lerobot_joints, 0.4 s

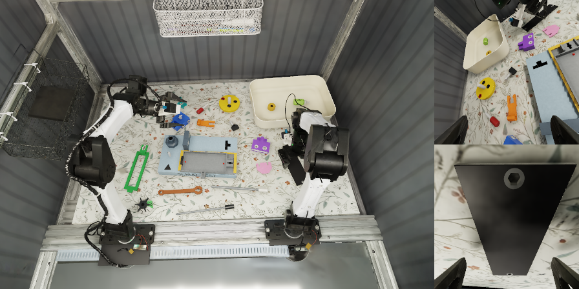R joints -9 107 67 -64 6 -23, 260 -359 26, -25 -6 -97, 27 -96 -1, 93. L joints -9 107 89 -41 58 91, 403 92 204, 11 -88 -46, -85 15 -51, 84. Camera -182 -48 959, 50 1 -86, -3 -100 -3
{"right_j1.pos": -8.8, "right_j2.pos": 106.6, "right_j3.pos": 67.1, "right_j4.pos": -64.1, "right_j5.pos": 5.8, "right_j6.pos": -23.2, "right_grip.pos": 100, "left_j1.pos": -9.4, "left_j2.pos": 107.4, "left_j3.pos": 88.6, "left_j4.pos": -40.7, "left_j5.pos": 58.5, "left_j6.pos": 90.7, "left_grip.pos": 90}

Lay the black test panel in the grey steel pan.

{"right_j1.pos": -9.1, "right_j2.pos": 106.8, "right_j3.pos": 65.9, "right_j4.pos": -62.3, "right_j5.pos": 6.1, "right_j6.pos": -23.4, "right_grip.pos": 100, "left_j1.pos": -9.4, "left_j2.pos": 107.4, "left_j3.pos": 88.6, "left_j4.pos": -40.7, "left_j5.pos": 58.5, "left_j6.pos": 90.7, "left_grip.pos": 91}
